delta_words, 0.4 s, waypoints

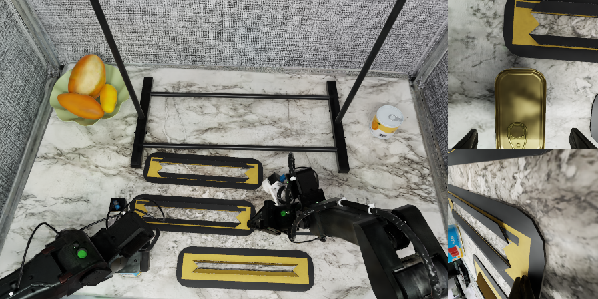R 72 880 293, -73 68 8, 68 74 -1, 0. L -217 811 205, -1 94 35, 100 0 1, 79. Camera 893, 0 87 50, 100 0 0

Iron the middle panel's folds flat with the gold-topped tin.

R right 13 down 24 near 13 tipnear 4 cw 1 tipright 6 L left 2 down 38 away 3 tipnear 1 open 1
